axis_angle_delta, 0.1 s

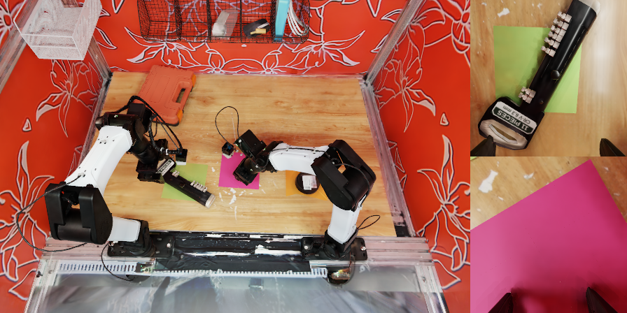R 266 -15 16, 22 32 -92, 84 -54 1, 57. L 215 239 133, -1 -27 -96, -100 5 0, 87. Camera -180 11 937, 48 0 -88, 1 -100 1

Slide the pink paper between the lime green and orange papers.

right position: -5.2 -2.4 -0.5; rotation: -0.54 0.35 0.77 4.7; gripper: 5.7
left position: -0.4 0.7 1.9; rotation: -0.17 0.03 0.99 7.4; gripper: 8.7
